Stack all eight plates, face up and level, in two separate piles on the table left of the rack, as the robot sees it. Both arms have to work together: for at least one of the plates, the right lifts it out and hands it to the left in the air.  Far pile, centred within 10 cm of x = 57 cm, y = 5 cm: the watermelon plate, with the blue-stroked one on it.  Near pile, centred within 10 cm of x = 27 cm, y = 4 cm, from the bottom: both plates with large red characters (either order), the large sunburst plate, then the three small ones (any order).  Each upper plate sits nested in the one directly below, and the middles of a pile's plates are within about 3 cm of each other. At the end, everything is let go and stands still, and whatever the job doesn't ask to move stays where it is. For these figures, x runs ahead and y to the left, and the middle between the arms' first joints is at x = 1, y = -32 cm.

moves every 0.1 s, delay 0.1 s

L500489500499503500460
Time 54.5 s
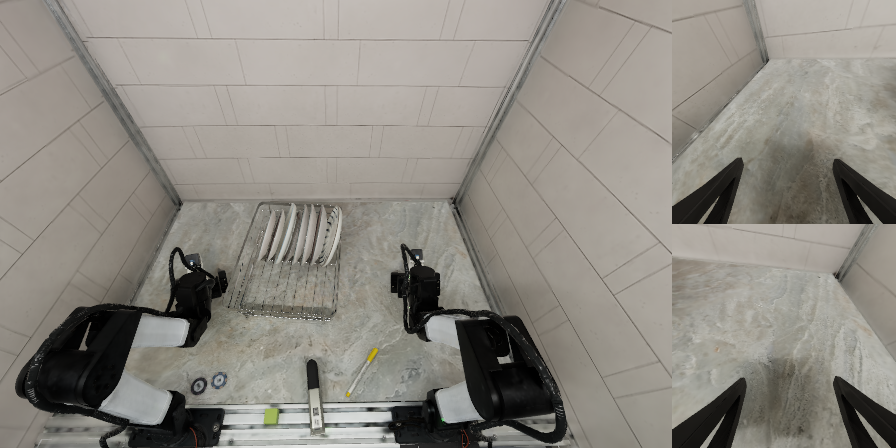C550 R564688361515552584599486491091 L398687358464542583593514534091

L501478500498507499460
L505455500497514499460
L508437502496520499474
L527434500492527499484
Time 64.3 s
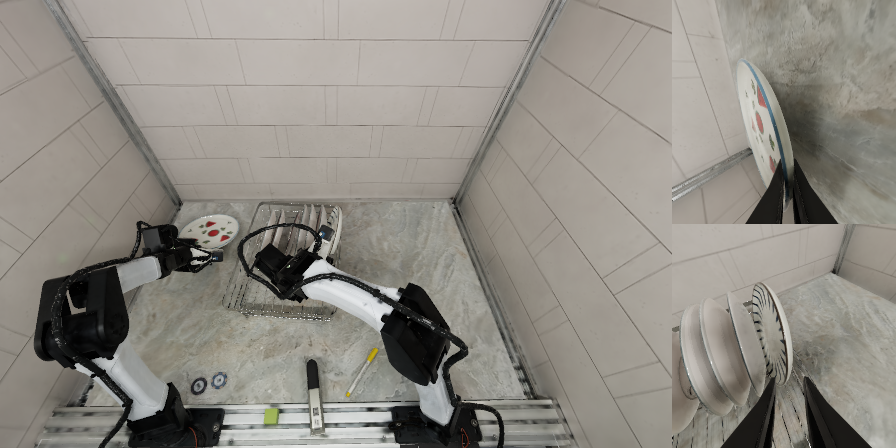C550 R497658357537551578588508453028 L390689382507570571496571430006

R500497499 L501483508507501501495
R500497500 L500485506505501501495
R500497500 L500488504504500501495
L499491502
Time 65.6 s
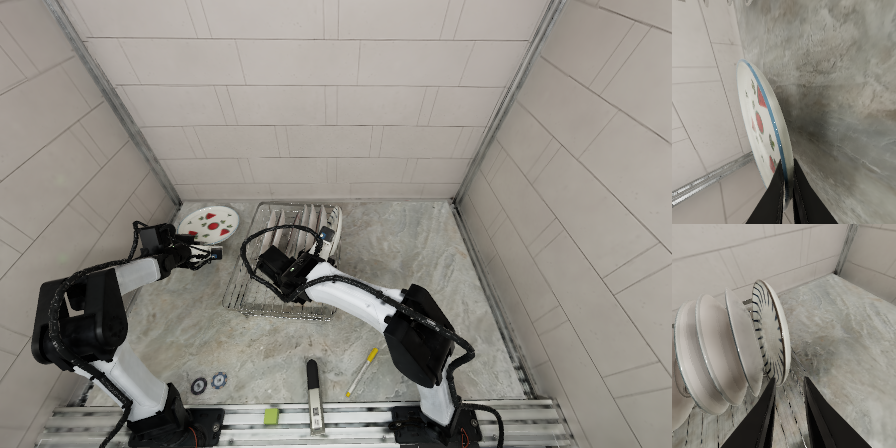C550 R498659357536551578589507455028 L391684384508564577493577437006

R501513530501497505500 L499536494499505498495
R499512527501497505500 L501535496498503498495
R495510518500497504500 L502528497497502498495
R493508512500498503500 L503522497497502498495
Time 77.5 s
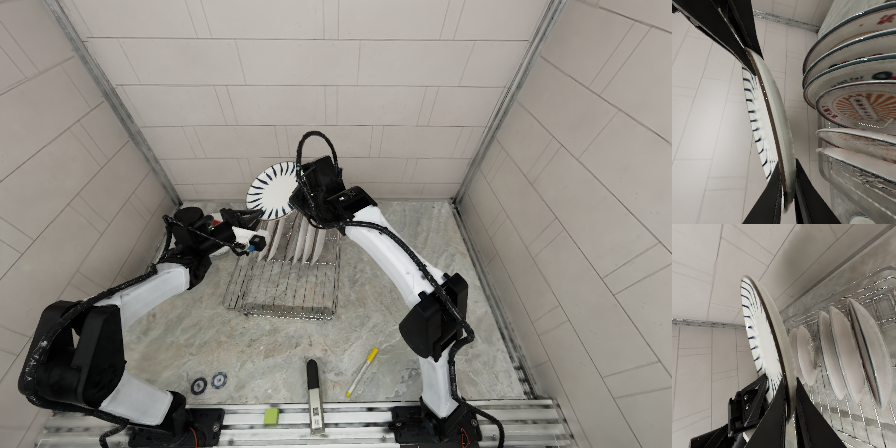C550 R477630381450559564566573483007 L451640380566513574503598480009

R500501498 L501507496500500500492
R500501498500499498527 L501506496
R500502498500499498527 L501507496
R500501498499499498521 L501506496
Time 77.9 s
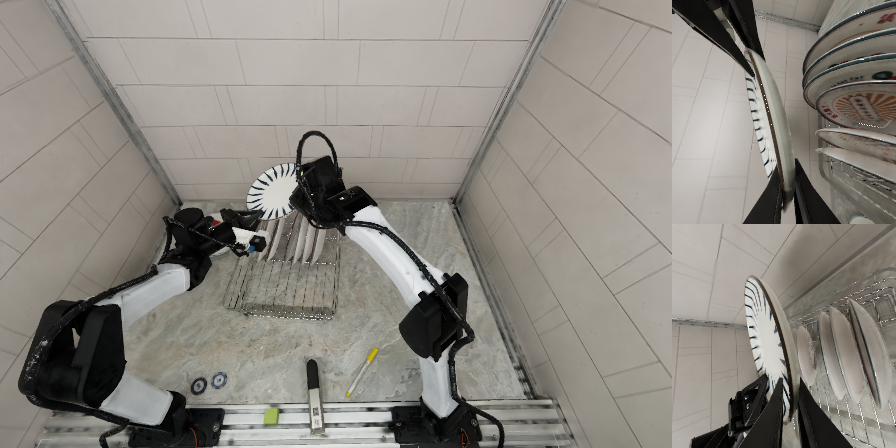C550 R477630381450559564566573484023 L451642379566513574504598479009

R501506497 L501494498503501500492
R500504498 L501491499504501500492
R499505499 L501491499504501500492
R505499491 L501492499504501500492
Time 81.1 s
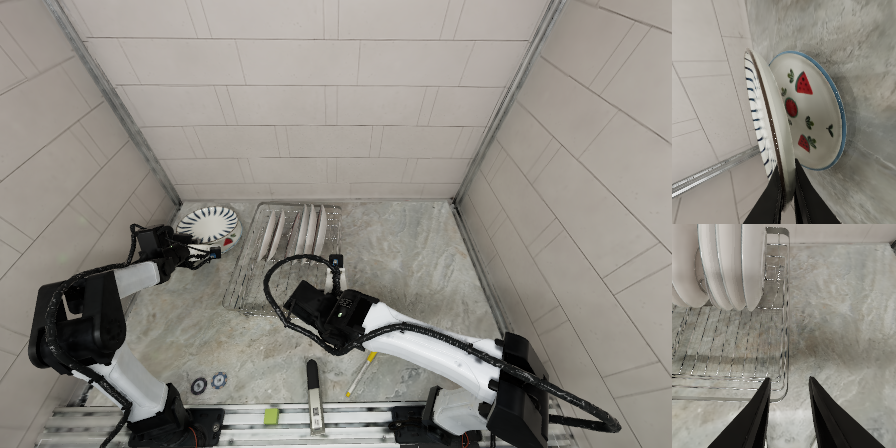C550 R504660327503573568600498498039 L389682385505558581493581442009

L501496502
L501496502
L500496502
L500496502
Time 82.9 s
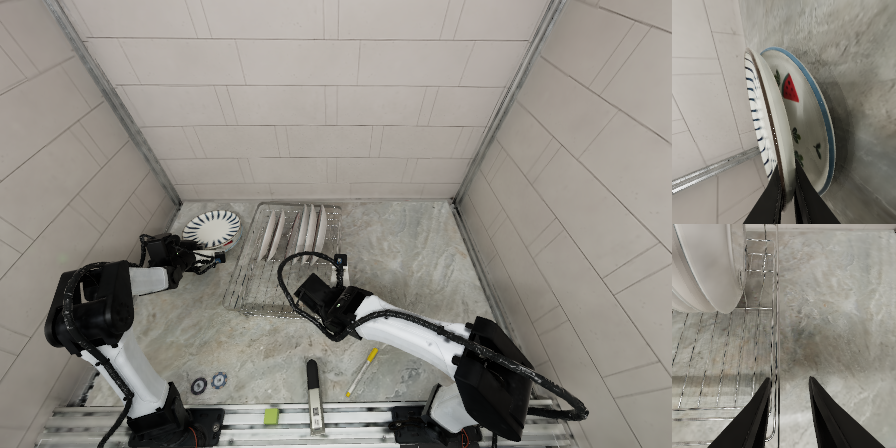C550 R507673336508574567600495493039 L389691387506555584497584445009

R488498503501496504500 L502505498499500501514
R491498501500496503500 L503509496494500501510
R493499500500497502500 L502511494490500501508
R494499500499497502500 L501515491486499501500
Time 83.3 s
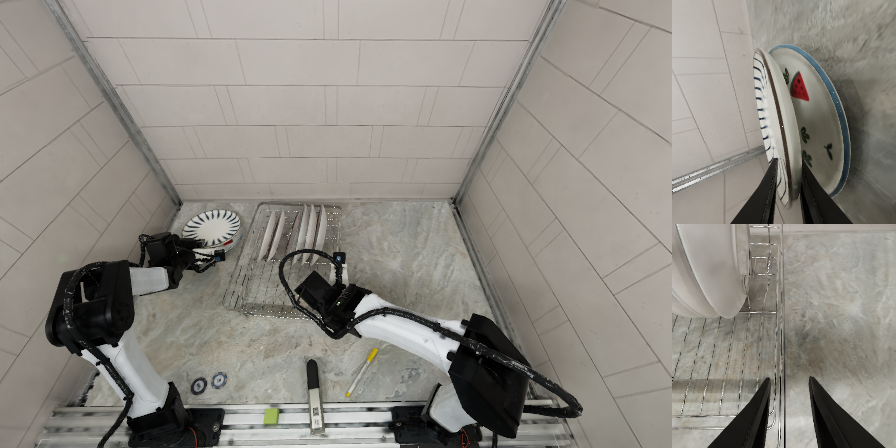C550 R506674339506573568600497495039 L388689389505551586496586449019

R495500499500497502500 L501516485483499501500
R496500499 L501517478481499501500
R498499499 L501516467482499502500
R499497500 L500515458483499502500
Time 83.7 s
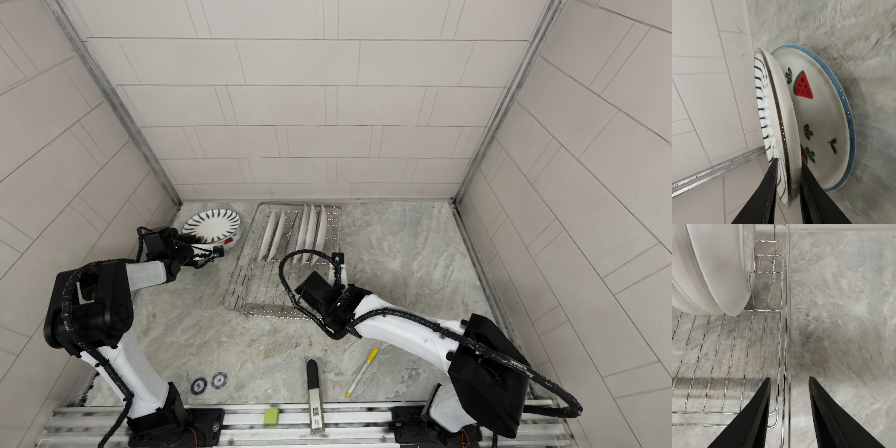C550 R505675339504574568600498497039 L388687390506555583496583445019

R499497500 L499512455485498502500
R500497500 L500513454485499501500
R500497500 L499521461485498500500
R500497500 L500529467485498500500
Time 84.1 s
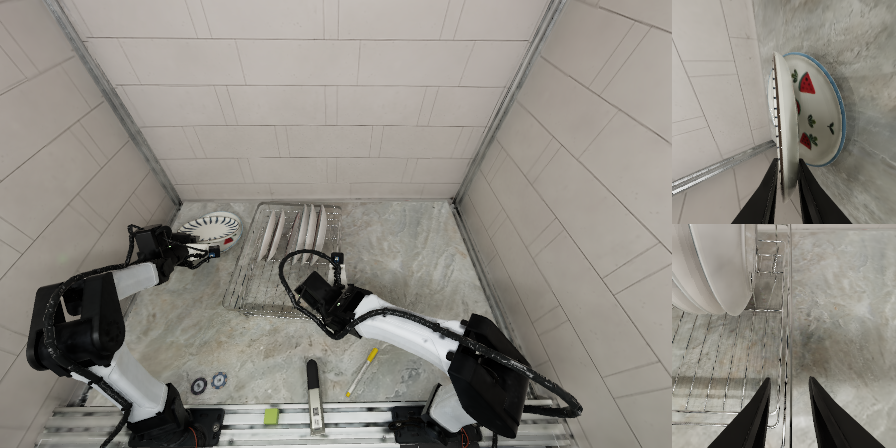C550 R505675339503574568600498498039 L389680385505556583494583445019

R500497500 L502537471484499499500
R500497500 L503541472483499499500
R500498500 L503539474484499499500
L502537475485499499500
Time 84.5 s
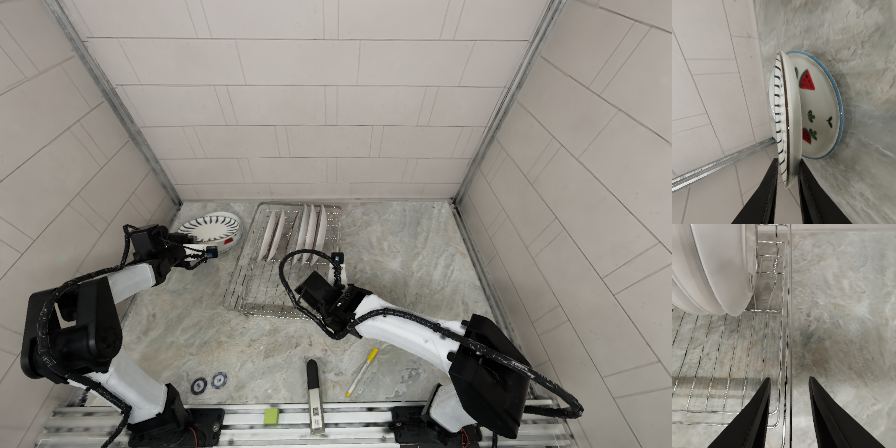C550 R505675339503573568600498498039 L388678383505556582494583444019

L502533477487499499500
L500524483490499500500
L499515490493499500500
L499508495496499500500
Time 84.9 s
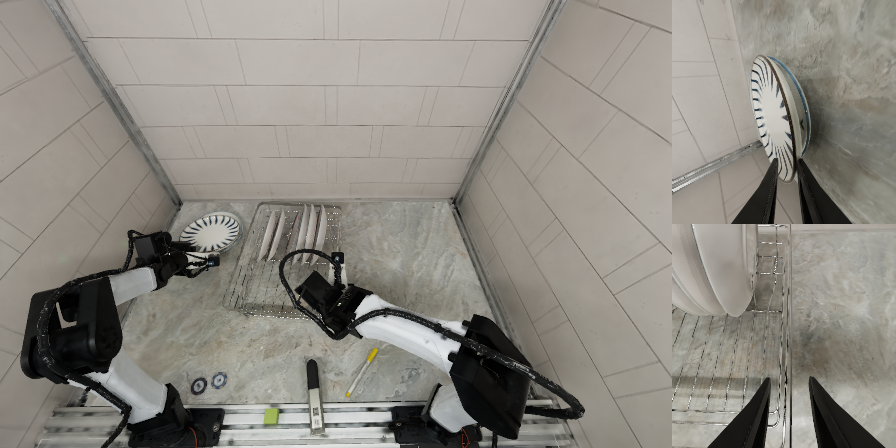C550 R505674339503573568600499498039 L389685378505563577495577437019

L499505497
L499503499
hold
hold
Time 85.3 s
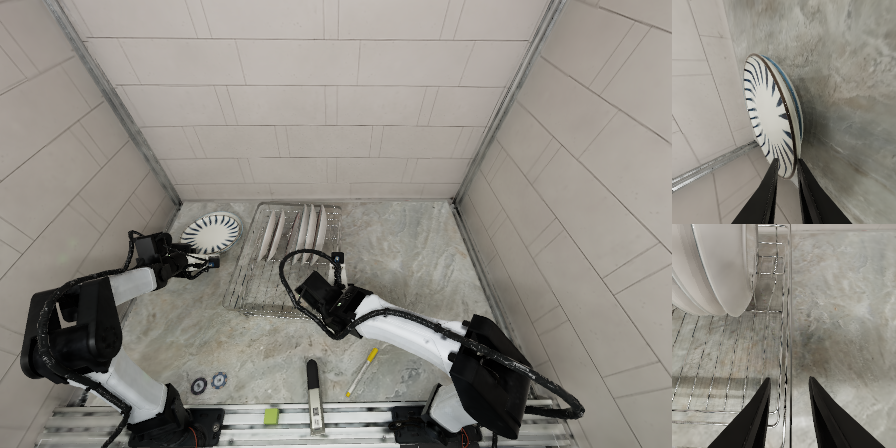C550 R505674339503573568600499498039 L389686377505566575495575434019

hold
hold
R500500500500500500460 L509494499498498495500
R500500500500500500460 L517487497497496491500
R500500500500500500483 L533474494494492482500
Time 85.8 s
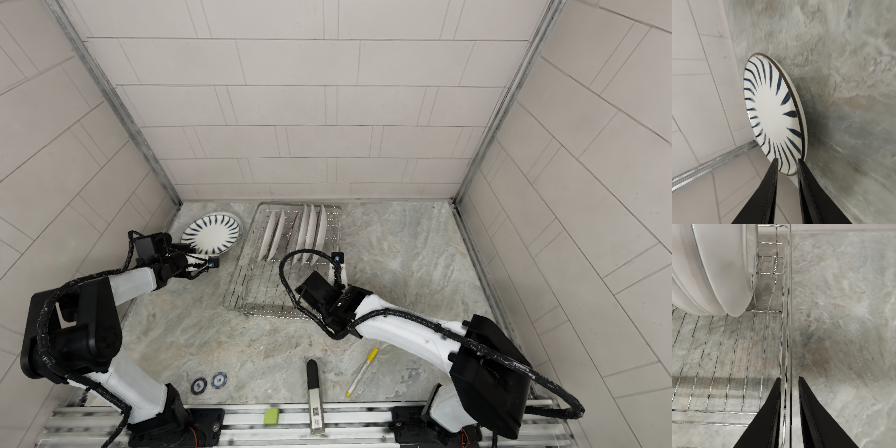C550 R505674339503573568600499497010 L389686377505566575496575434019

L546461492492489474500
L556452491490487468500
L559452487487484464500
L560458482484483461500
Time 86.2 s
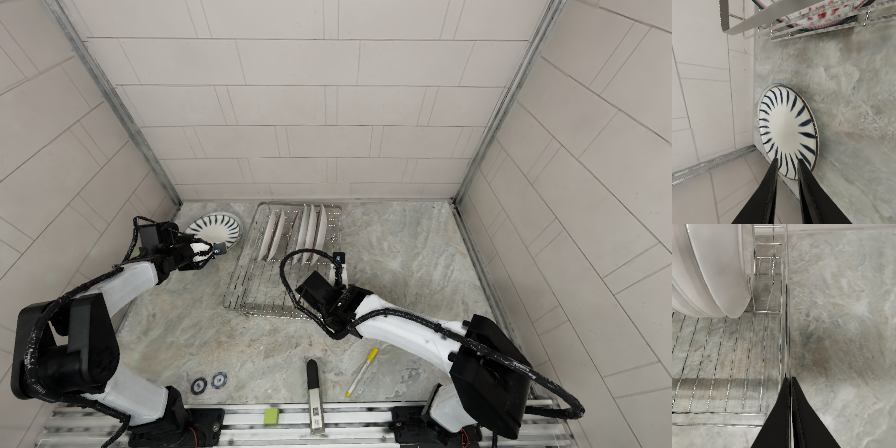C550 R505674339503573568600500496002 L402673376512566574516572433019

L561462479481483459500
L562464477480483458500
L564461477481483458500
L571464472482484459500
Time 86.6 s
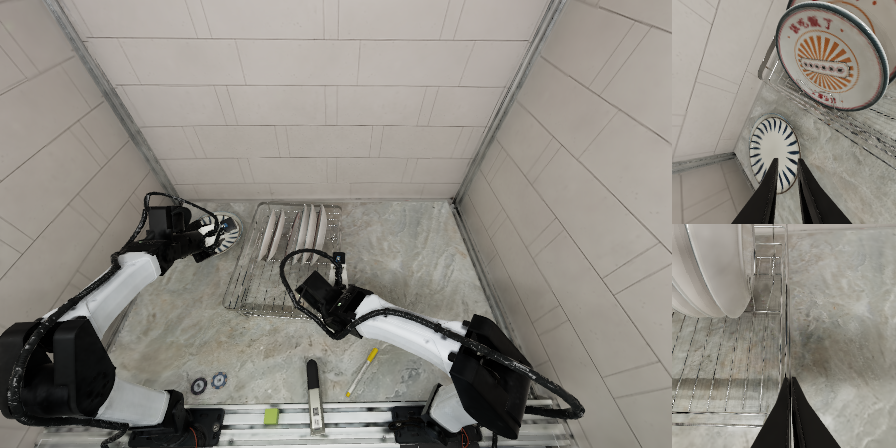C550 R505674339503573568600500496002 L420659374526567570548553431019

L576467469482484460500
L580475464483485462500
L579481463484484465500
L577488465486483469500
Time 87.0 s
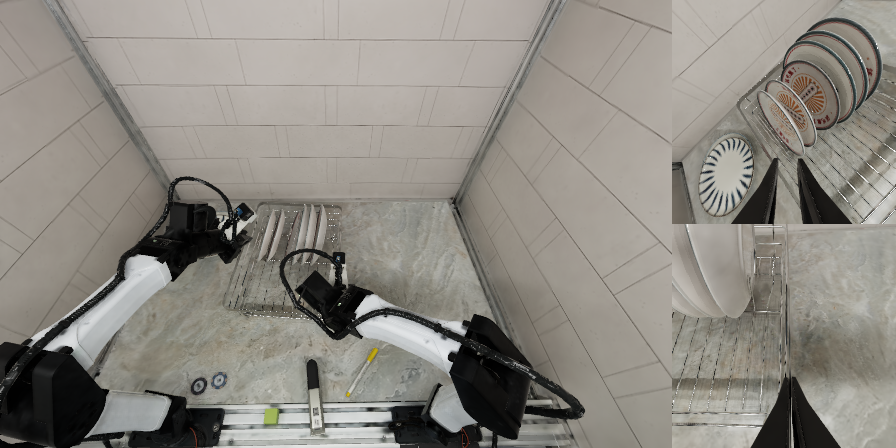C550 R505674339503573568600500496002 L445648365542564564569523432019

L574496467486482471500
L565513489489483476500
L557525509492484481500
L539530524495487488500
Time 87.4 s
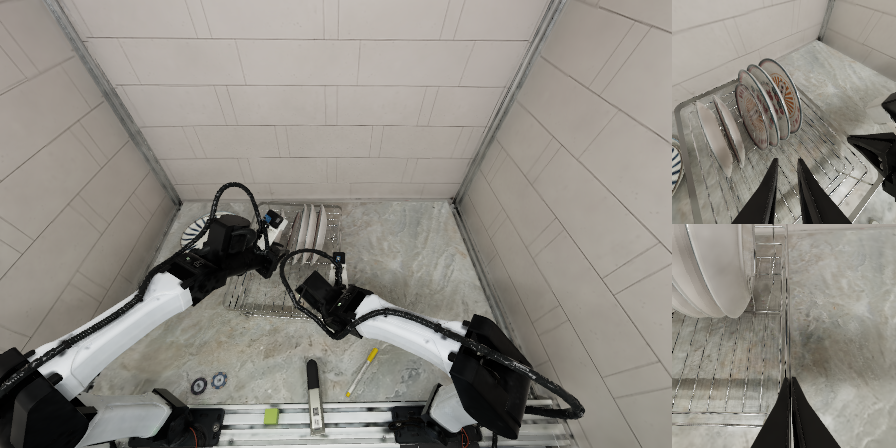C550 R505674339503573568600500496002 L469646353552560560576498435019

L524533529497489493500
L511519520500493496500
L506505512502495496500
L504499507502497497500
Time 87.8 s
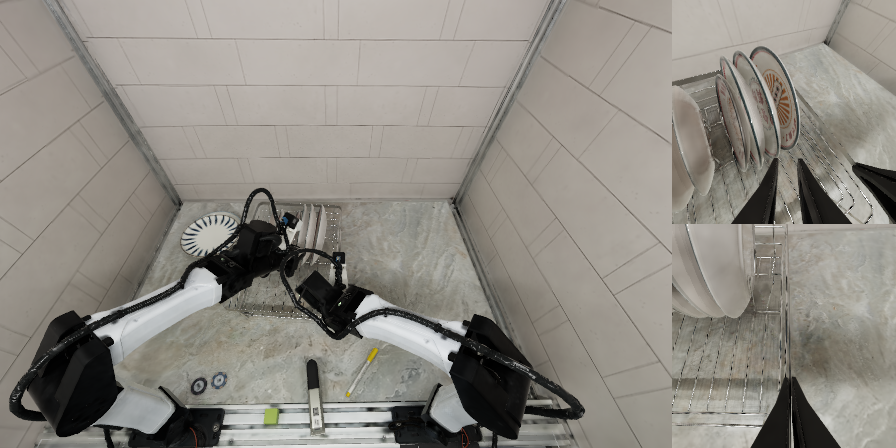C550 R505674339503573568600499496002 L479656359552559562582488443019

L503502504
L502505502
L502506502
L501507501
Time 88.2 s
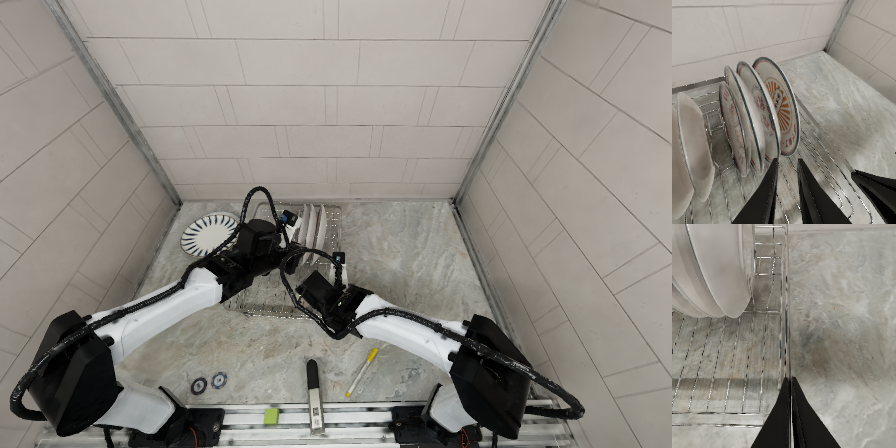C550 R505674339503573568600499496002 L480654360552556564582487445019

L500507501
L500506500
L501503500
hold
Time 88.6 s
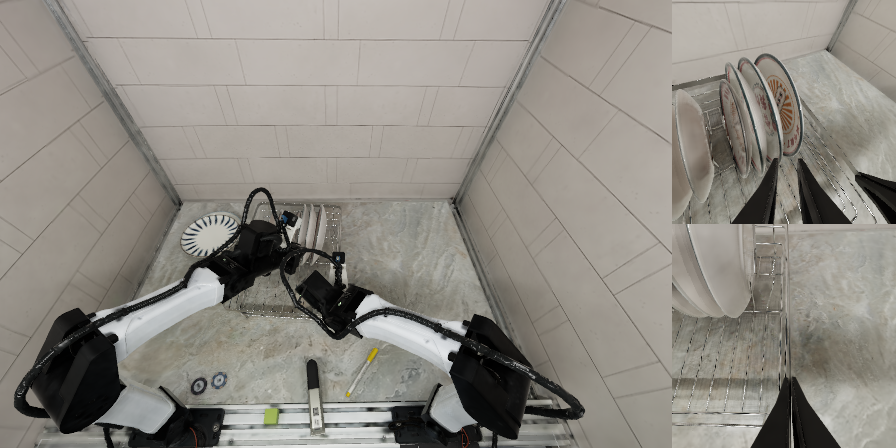C550 R505674339503573568600499497002 L479656361551557565583487446019

hold
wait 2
R500500499 L502504504500498499500
L504508509500496498500
L505510512500496499500
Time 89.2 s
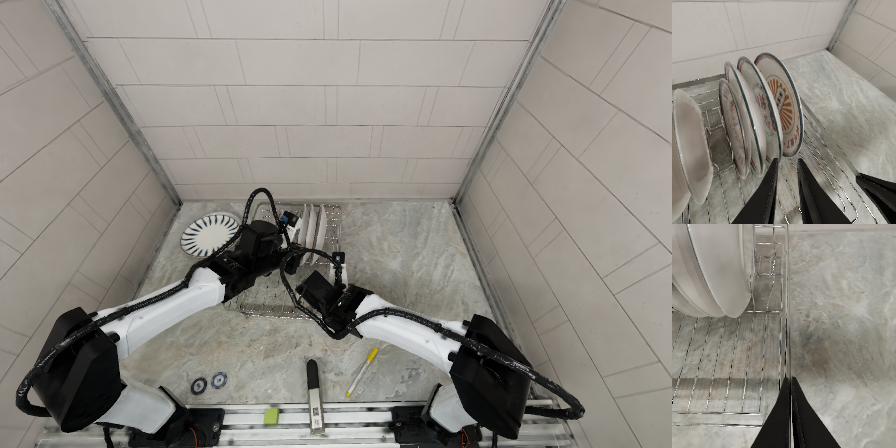C550 R505674339503573568600499497002 L480657361551557565583487446019

L505510514
L504506515
L504500516
L503493514503499497500
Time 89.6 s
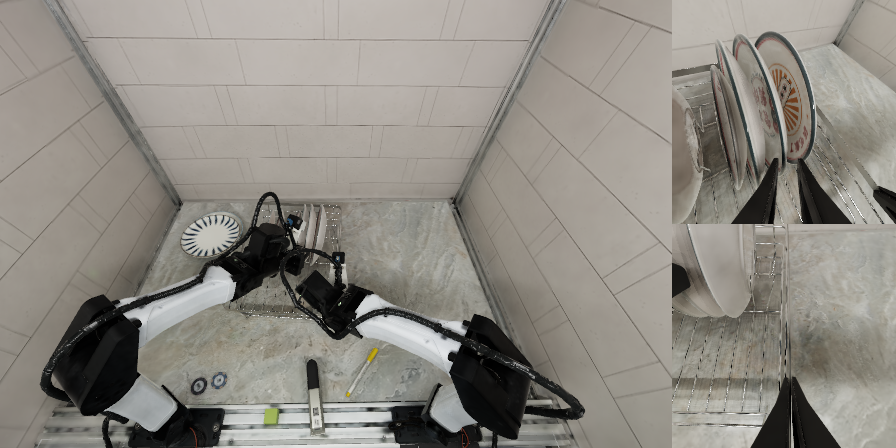C550 R505674339503573568600499497002 L481664364549559564585486448019

L503487511504500497500
L503483508504500497500
L502484508503500497500
L502485507503500497500
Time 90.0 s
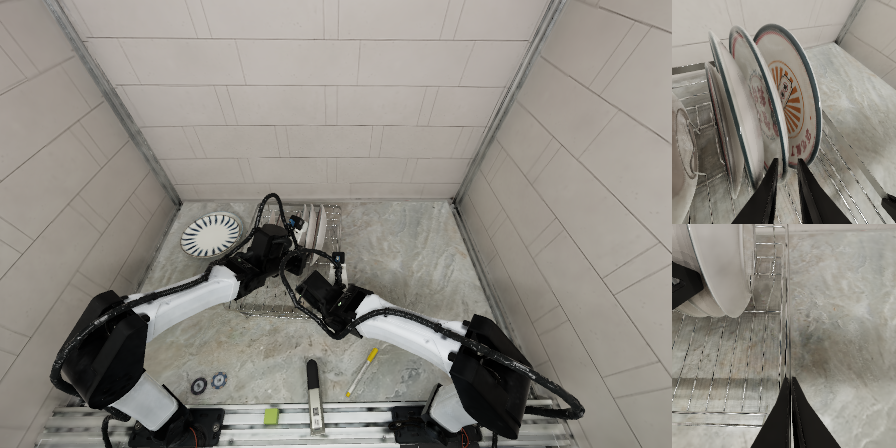C550 R505674339503573568600499497002 L482665365549559564585486448019

L502485507503500498500
L501488506
L499493504
L498498501
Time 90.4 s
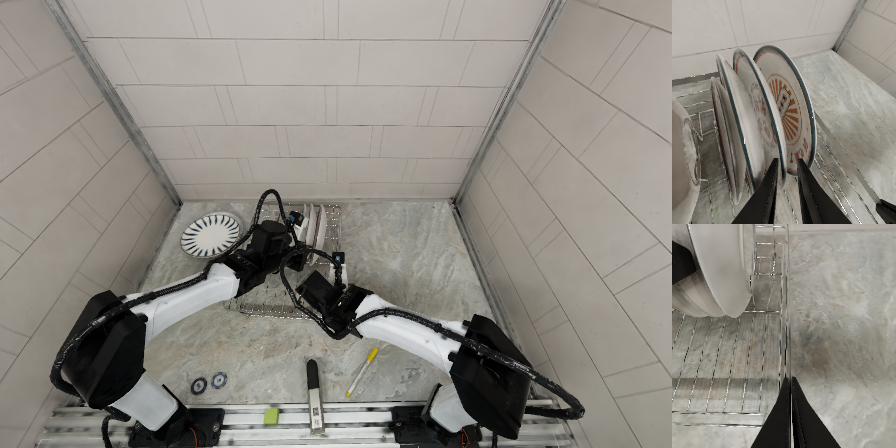C550 R505674339503573568600499497002 L483661367550556566584486448019

hold
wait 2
L502503502
L504505505
L506507507
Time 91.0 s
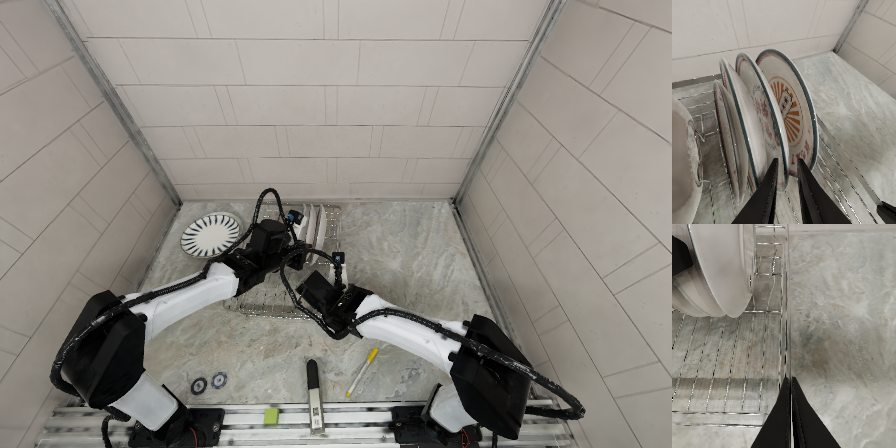C550 R505674339503573568600499497002 L482661367549556566585486449019

L507508509
L505505507
L504502504
L502502503
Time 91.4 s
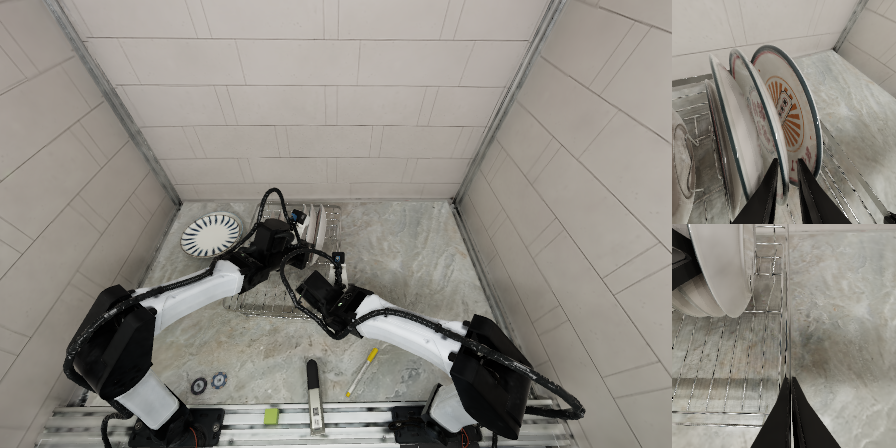C550 R505674339503573568600499497002 L484663369550557566584486448018

L501501502
L501502502
L501502502
L501502502
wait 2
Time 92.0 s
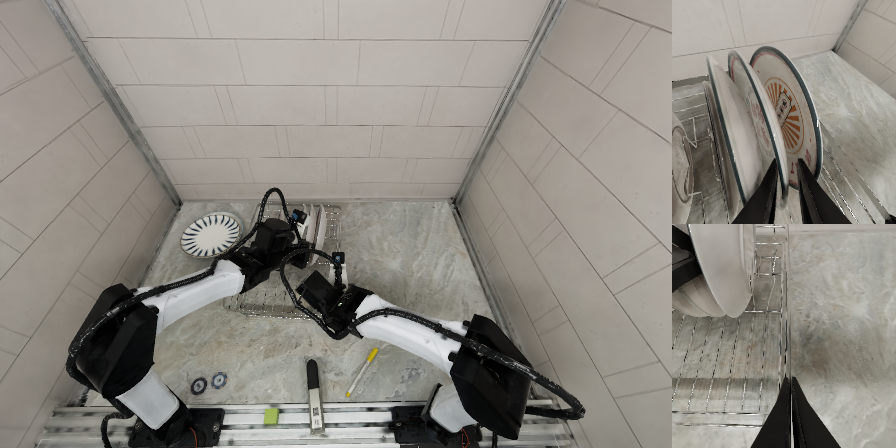C550 R505674339503573568600499497002 L484663369550556566584485448018

hold
hold
L497501501500499499482
L495500502500499499482
L496500500499501498494
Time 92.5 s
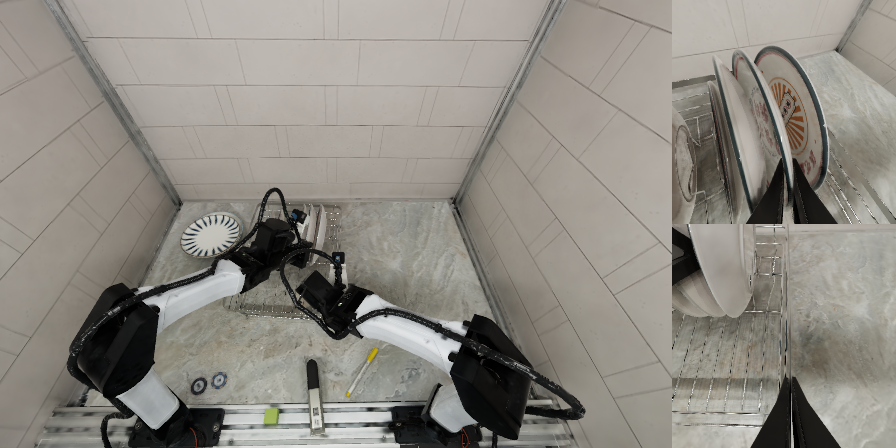C550 R505674339503573568600499497002 L484663370549556567585486449006

L497500499500501497495
L495497500500501494495
L492495500499501491495
L491489500499501489495
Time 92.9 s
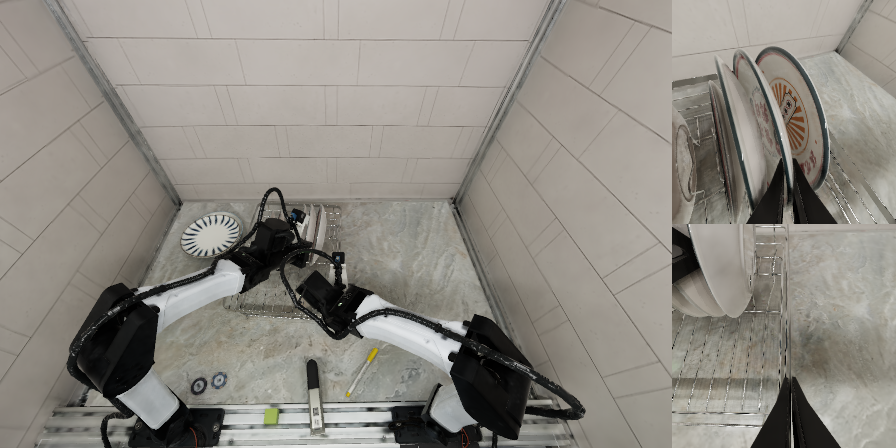C550 R505674339503573568600499497002 L483663370549556567585485450006

L491483499500501489495
L495471499500501490495
L499459498501501491495
L504443497502501492495
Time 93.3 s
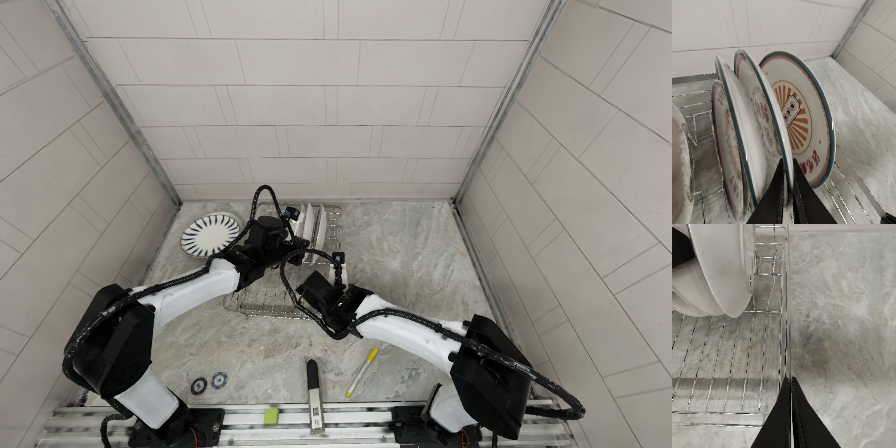C550 R505674339503573568600499497002 L482662371553555565584478450006

L508428496504501493495
L509414485513502493495
L509403474522502492495
L507399460531503492495
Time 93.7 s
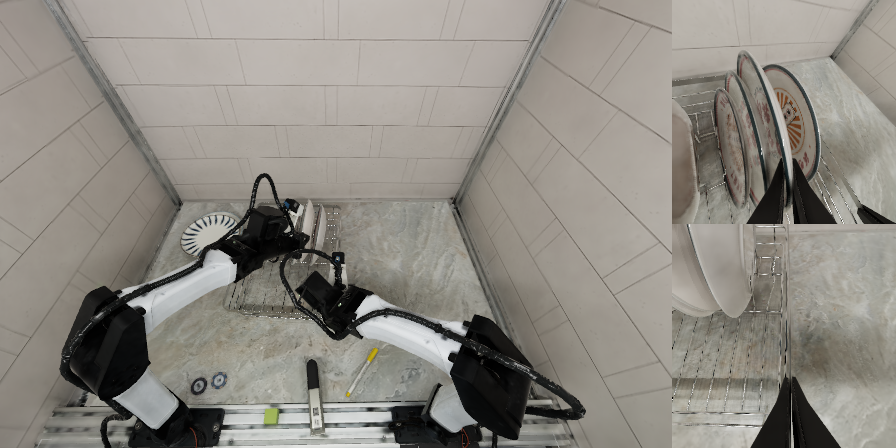C550 R505674339503573568600499497002 L482655370553557563584475452005

L505399452537504492495
L502405451540503493495
L500407456541502493495
L497405458543501493495
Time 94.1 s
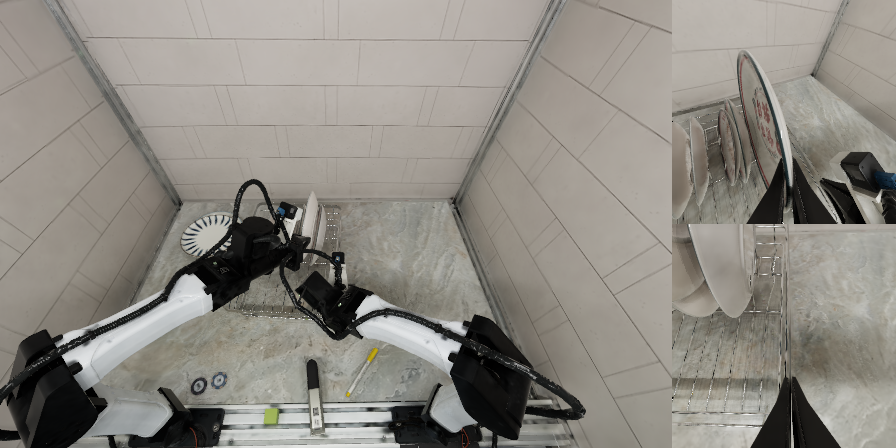C550 R505674339503573568600499497002 L485638356557544570581484444005

L494402456544501492495
L474410456541501498495
L457420456538501504495
L435448466528500514495
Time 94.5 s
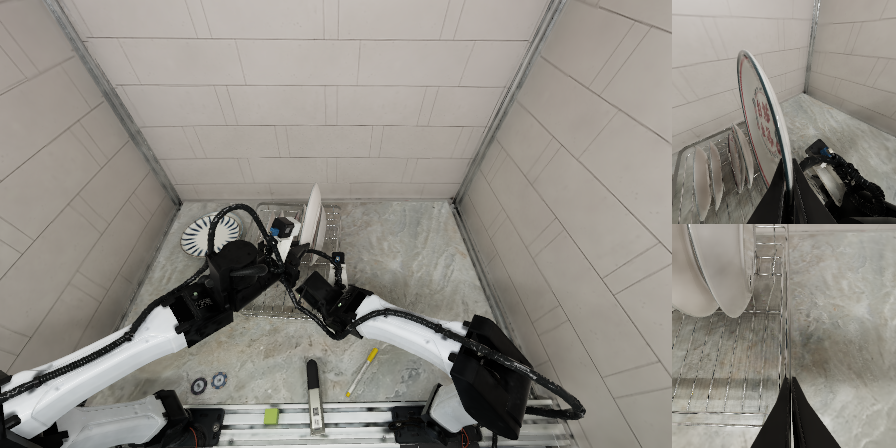C550 R505674339503573568600499497002 L485622340561523576577506436005

L420476477518499523496
L416506485509499530496
L423530484501502535496
L434545480497506536496
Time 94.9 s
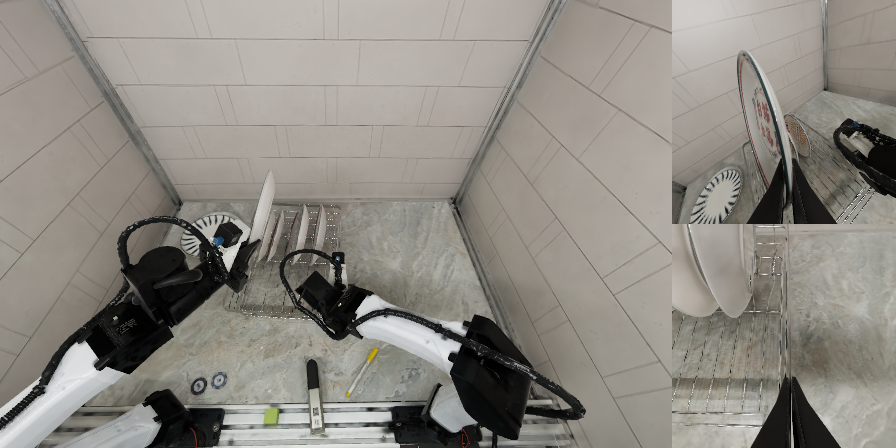C550 R505674339503573568600499497002 L457615336549522584578531446005

L442551476496509536496
L447553476496511534496
L451551476498512532496
L454550479500513531496
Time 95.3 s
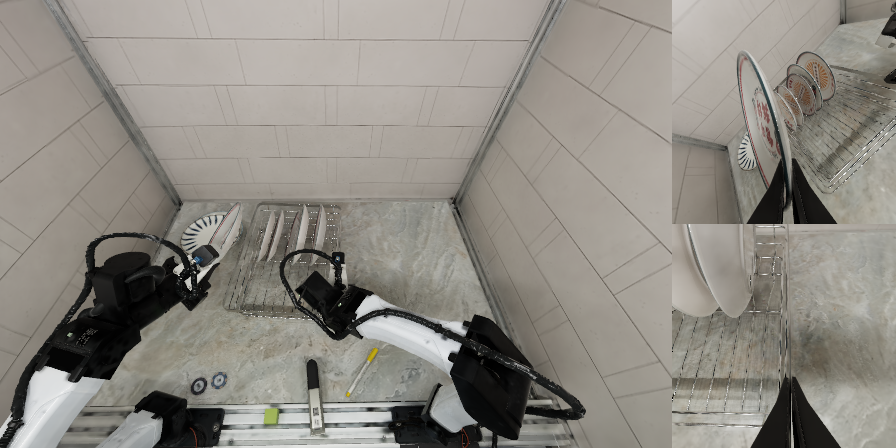C550 R505674339503573568600499497002 L432634333533549580566549443005

L457549482501514530496
L459549485502514531496
L459548488503514531496
L458547490504514531496
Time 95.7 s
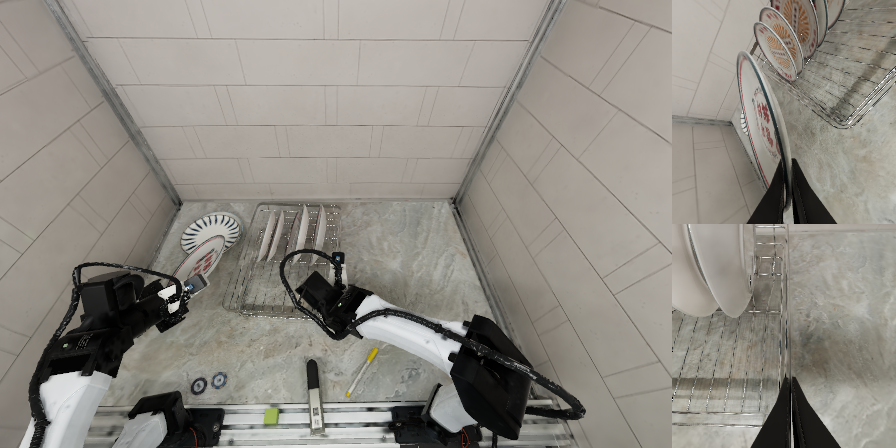C550 R505674339503573568600499497002 L412655327516566573550558436005

L456545493504514531496
L457540499506515531496
L457536505508515531496
L466524510509515527496
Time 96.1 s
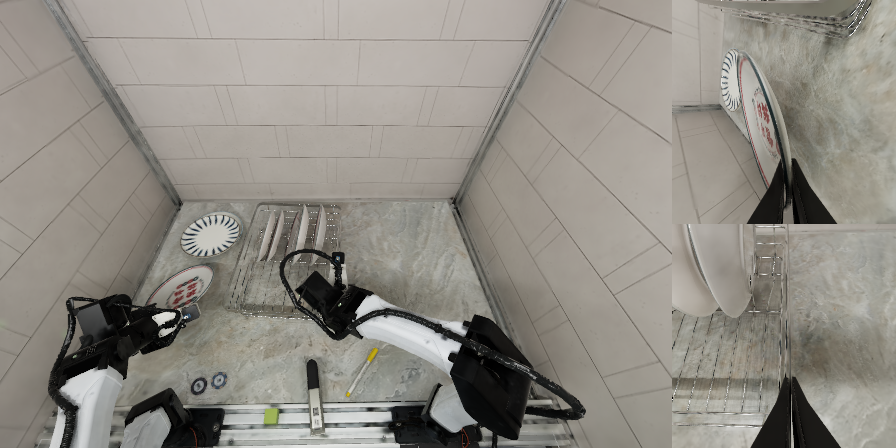C550 R505674339503573568600499497002 L395676320500576565532562428005

L473513513510513523496
L485496516512512517496
L492486517513509512496
L497483515512507508496
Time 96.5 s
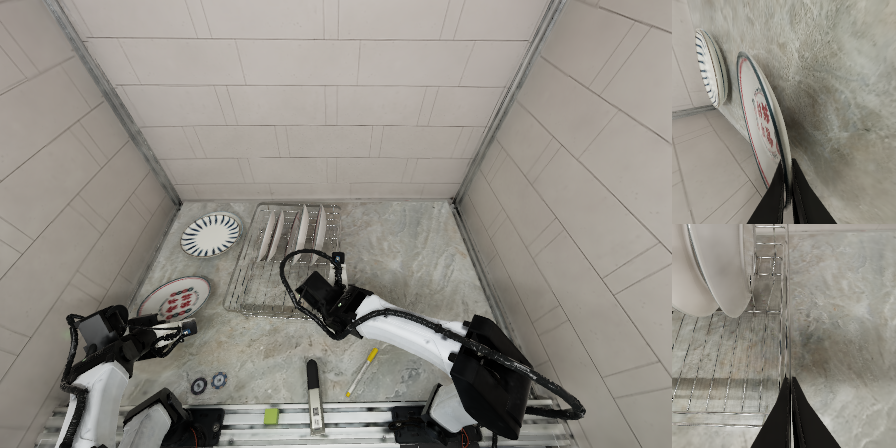C550 R505674339503573568600499497002 L387686319493577563517564425005

L501486512510506505496
L502488510509505503496
L503489509508504502496
L504490508508504501496
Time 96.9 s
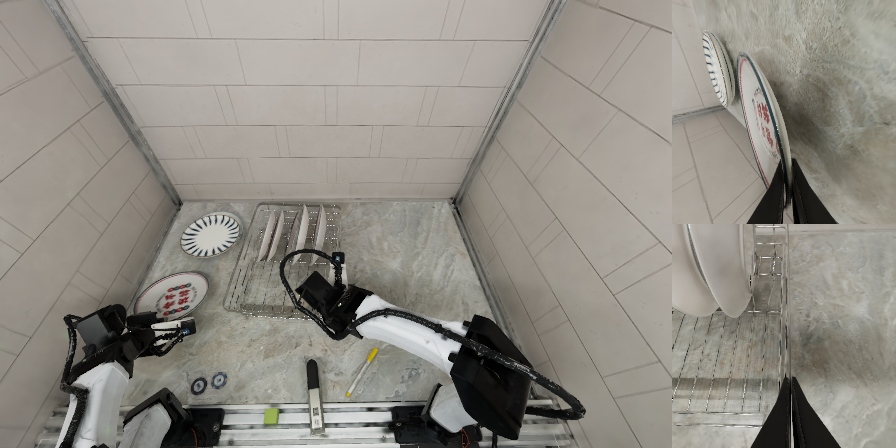C550 R505674339503573568600499497002 L385685321490574567510568427005

L504491507506503500496
L504494505504503499496
L503497502
hold
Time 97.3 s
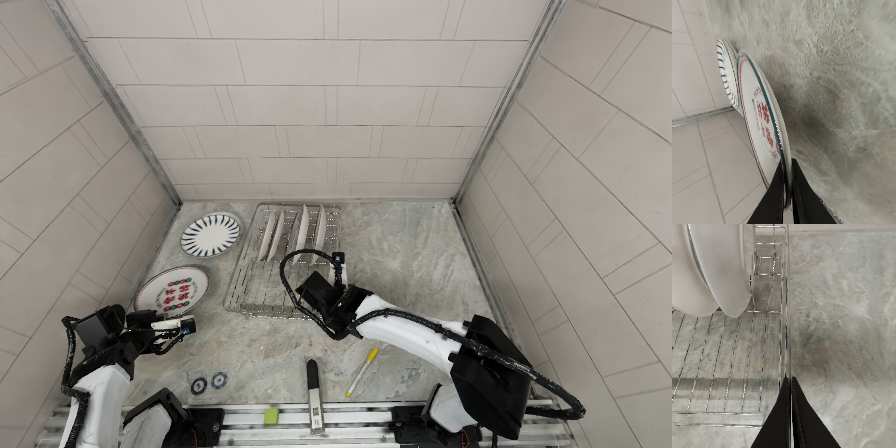C550 R505674339503573568600499497002 L386682322491570571508572431005

hold
hold
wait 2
L499511500501499500496
L499521500503499500496
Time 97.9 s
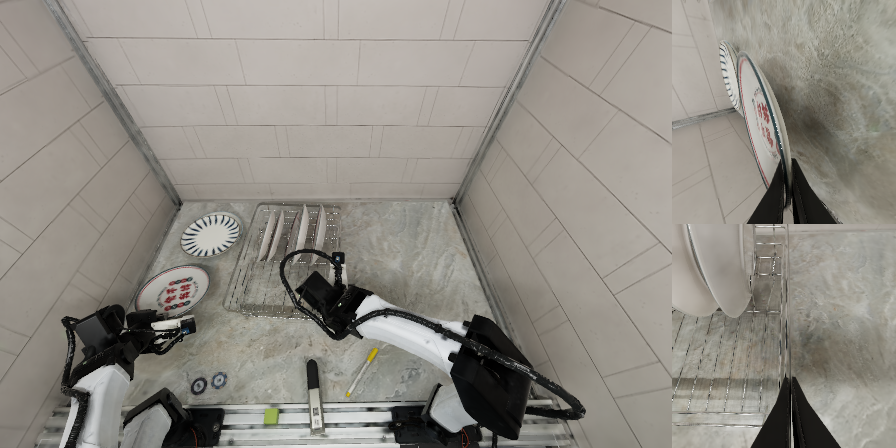C550 R505674339503573568600499497002 L386682323492569572508572431005

L499531500505500499496
L499533501505500499496
L497522505506500501496
L496510509507501503496
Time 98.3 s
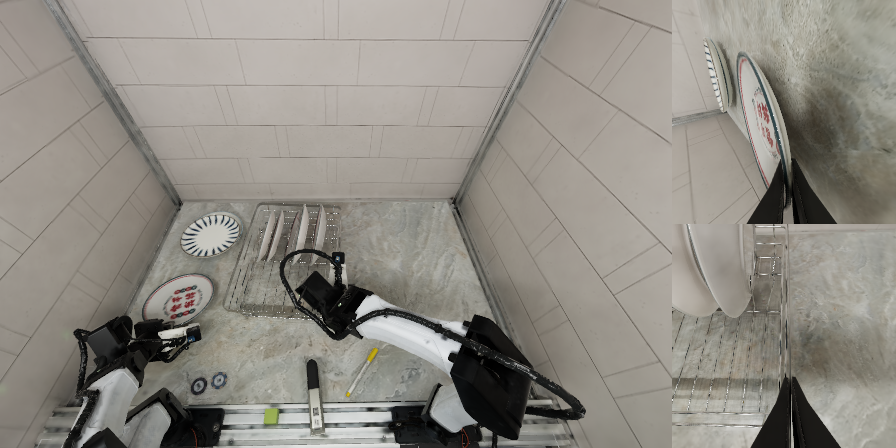C550 R505674339503573568600499497002 L387693321493568573510573432005

L497506505504500502496
L499504502
L500505500500499500514
L500506500498499499510
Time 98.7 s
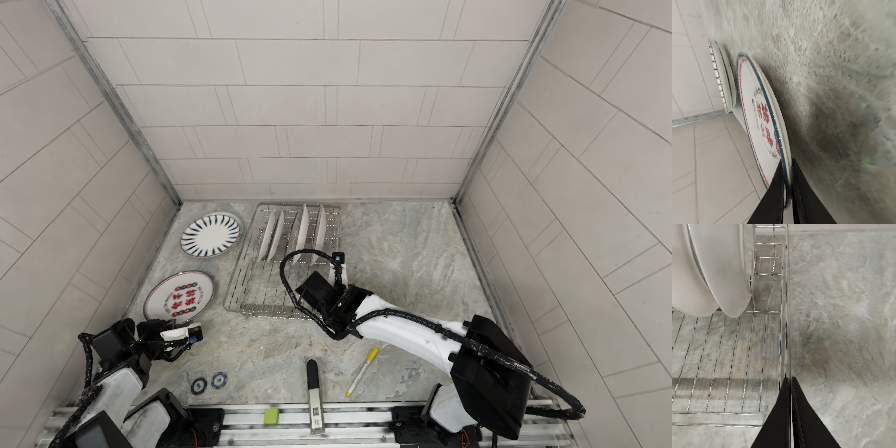C550 R505674339503573568600499497002 L386694323492565576508576436006

L500507499497499499507
L502511495494499497500
L503511490490498497500
L503511487487497496500
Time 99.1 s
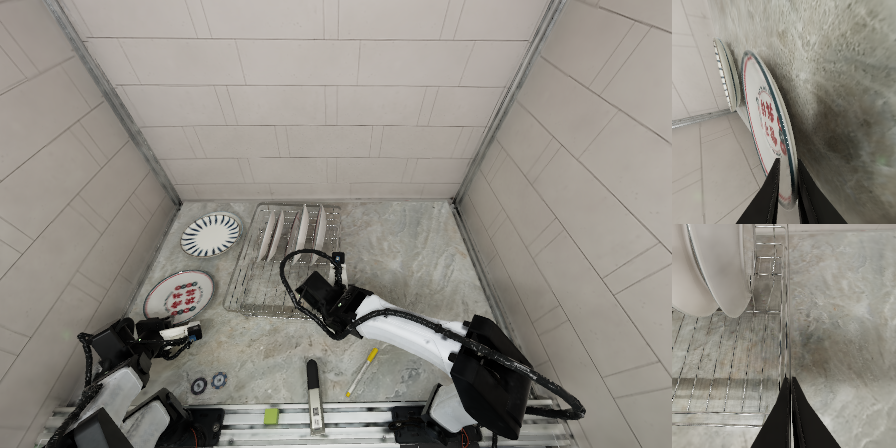C550 R505674339503573568600499497002 L385693324492563577506578438015

L504511477484495496500
L504512468482493496500
L505509464480492496500
L506506464479491494500
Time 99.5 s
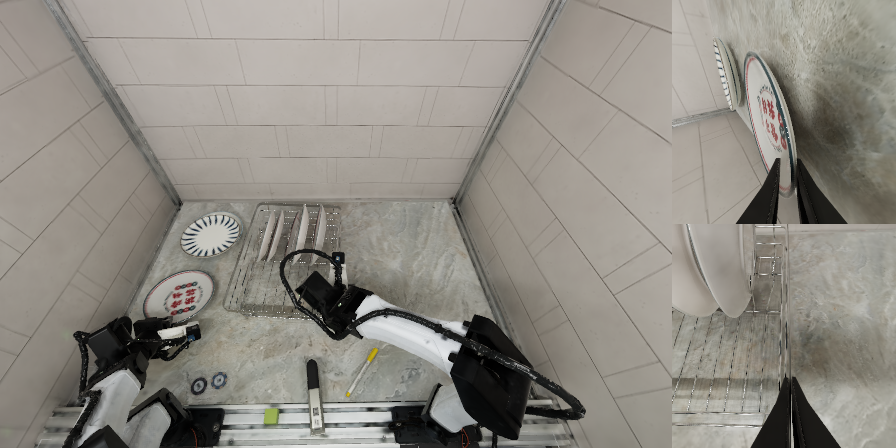C550 R505674339503573568600499497002 L386691322491565575507576435015

L504509470481492494500
L504514474483493494500
L504521477484494494500
L504523478485495494500
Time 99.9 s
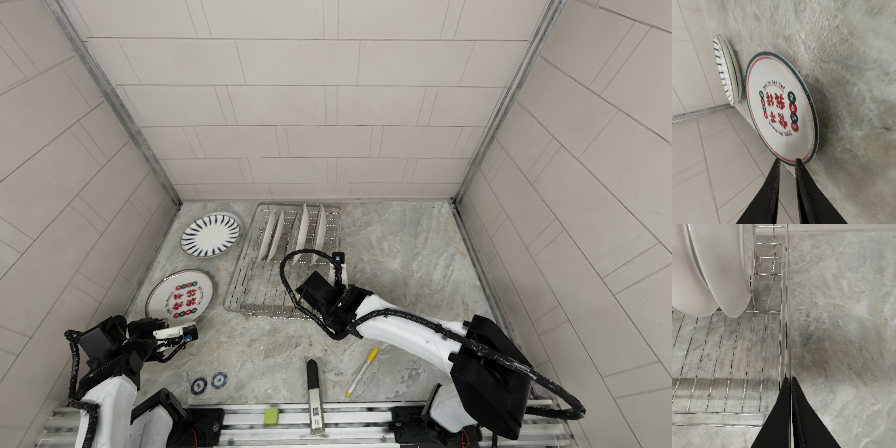C550 R505674339503573568600499497002 L386686319488568572509573432015

L503521480486495495500
L502520482487495496500
L503518484488496496500
L503514487491497496500
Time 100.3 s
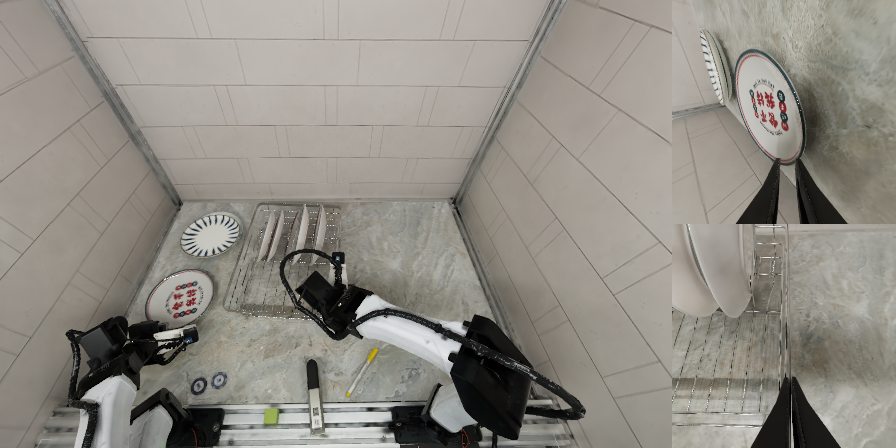C550 R505674339503573568600499497002 L386688317488572569511570429015

L504509490494498497500
L503505494497499498500
L503502498
hold
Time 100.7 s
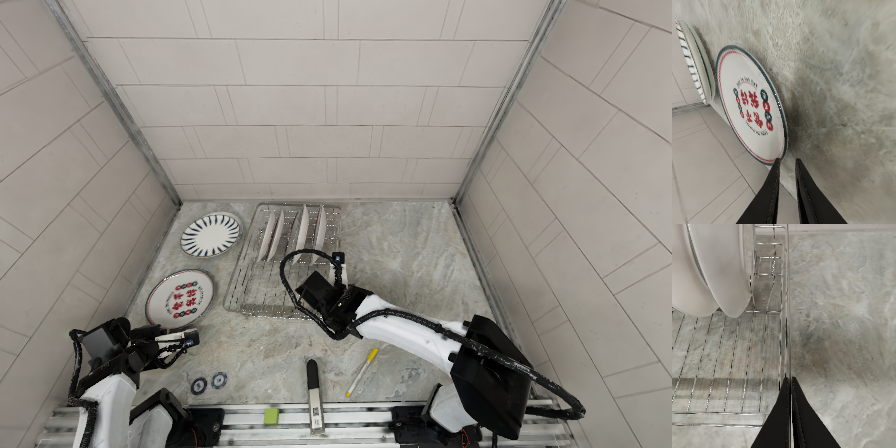C550 R505674339503573568600499497002 L387692313488577562515563424015

hold
hold
hold
hold
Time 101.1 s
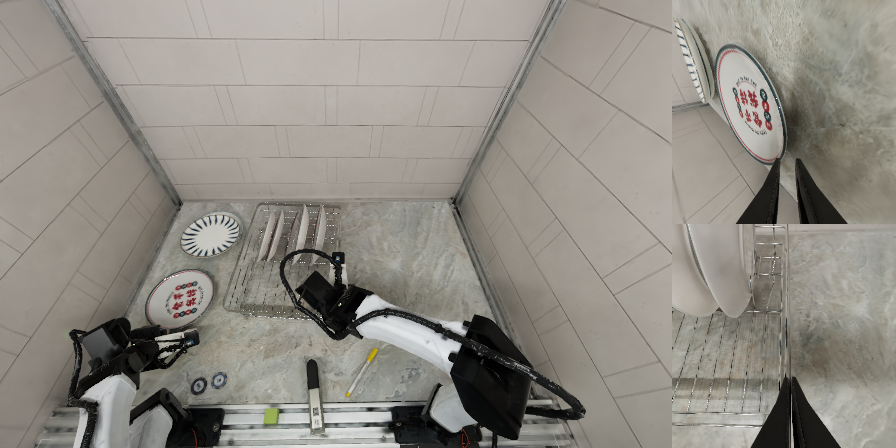C550 R505674339503573568600499497002 L387692313488577562516563424015

hold
L510492506500499496508
L519485511500498492508
L535470520500494486505
L544460524499490480500
L553454527497485475500
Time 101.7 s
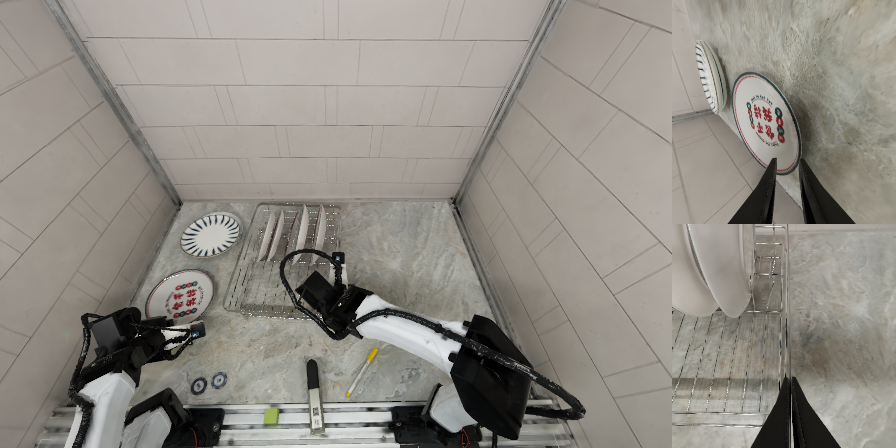C550 R505674339503573568600499497002 L393687317494577563517563424022

L553455526495481472500
L553458526492479471500
L552460527492478471500
L555461530493478470500
